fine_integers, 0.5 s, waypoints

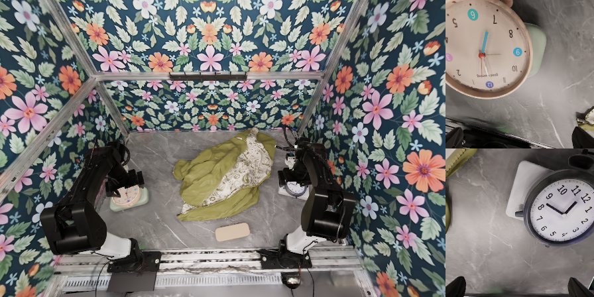R 269 -363 125, -2 0 -100, 1 -100 0, 91. L 246 344 139, -2 0 -100, 41 -91 -1, 92. Camera -121 -42 857, 64 -2 -77, -2 -100 0
26883,-36330,12470,31367,106,-243,9103,24639,34427,13915,-30652,-6638,309,9178

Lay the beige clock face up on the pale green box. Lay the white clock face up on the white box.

26307,-36181,13305,31378,215,-162,9239,24339,34293,14858,-30739,-6634,185,9240
